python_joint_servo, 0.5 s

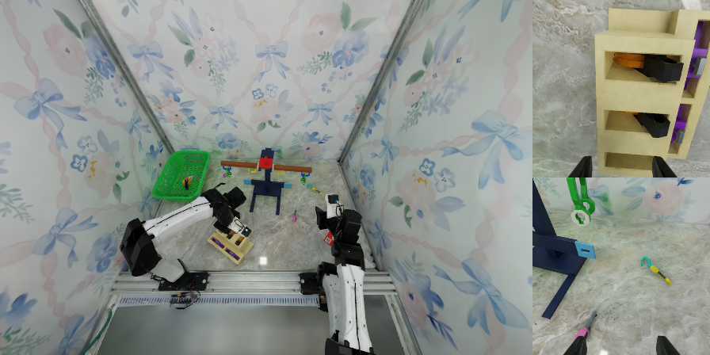R joints -12 29 32 -29 -19 -9, 248 -299 225, 90 15 -42, 17 -99 0, 47. L joints -45 89 73 -70 0 77, 200 106 136, 3 -5 -100, -85 52 -5, 43. Camera -121 -56 898, 63 0 -78, 0 -100 0
right.servo_j([-0.206, 0.500, 0.560, -0.505, -0.339, -0.163])
right.gripper.move(0.047)
left.servo_j([-0.777, 1.547, 1.268, -1.229, 0.007, 1.338])
left.gripper.move(0.043)

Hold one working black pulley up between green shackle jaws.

right.gripper.move(0.046)
left.servo_j([-0.800, 1.560, 1.296, -1.297, -0.009, 1.363])
left.gripper.move(0.044)
